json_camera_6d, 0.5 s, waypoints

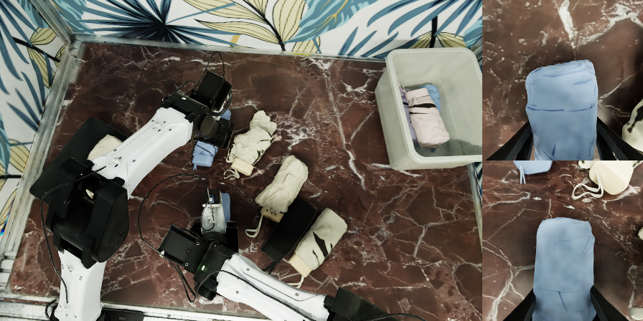R -56 155 738, 0 -22 98, 100 -3 -1, 49. L -75 -72 812, 8 5 99, 95 29 -10, 72. Camera 764, 0 -32 -95
{"right": {"position": [-0.056, 0.155, 0.738], "rotation": [-0.032, -0.976, -0.216, 0.999, -0.031, -0.010], "gripper": 0.049}, "left": {"position": [-0.075, -0.072, 0.812], "rotation": [0.294, -0.955, 0.028, 0.952, 0.290, -0.097], "gripper": 0.072}}

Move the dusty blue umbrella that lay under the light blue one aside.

{"right": {"position": [-0.049, 0.127, 0.668], "rotation": [-0.033, -0.975, -0.220, 0.999, -0.032, -0.008], "gripper": 0.042}, "left": {"position": [-0.077, -0.070, 0.818], "rotation": [0.286, -0.958, 0.024, 0.955, 0.283, -0.086], "gripper": 0.048}}
